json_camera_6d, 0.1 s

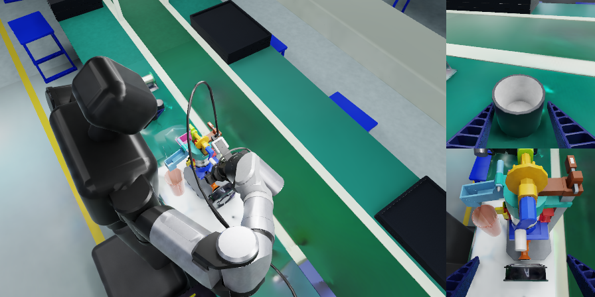R -17 54 1019, -44 -10 89, 79 -52 33, 102. L -347 -228 1575, 65 -48 60, 74 56 -36, 63. Camera 1228, 0 -53 -84
{"right": {"position": [-0.017, 0.054, 1.019], "rotation": [-0.432, -0.849, -0.303, 0.788, -0.519, 0.330], "gripper": 0.102}, "left": {"position": [-0.347, -0.228, 1.575], "rotation": [0.165, -0.675, -0.719, 0.744, 0.564, -0.358], "gripper": 0.063}}

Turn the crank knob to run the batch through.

{"right": {"position": [-0.017, 0.054, 1.018], "rotation": [-0.433, -0.849, -0.302, 0.788, -0.519, 0.330], "gripper": 0.102}, "left": {"position": [-0.347, -0.230, 1.575], "rotation": [0.162, -0.674, -0.721, 0.743, 0.564, -0.360], "gripper": 0.064}}
